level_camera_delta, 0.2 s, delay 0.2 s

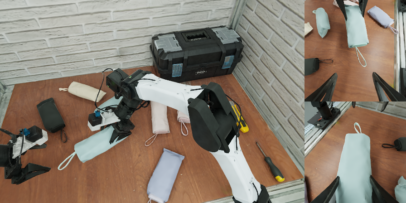R -151 594 325, -55 71 -44, -61 2 79, 55. L -330 563 235, 58 77 28, 44 -1 -90, 81. Camera 701, 0 78 63, 100 0 0

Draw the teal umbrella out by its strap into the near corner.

R501503500500500499460 L518522500500484500499
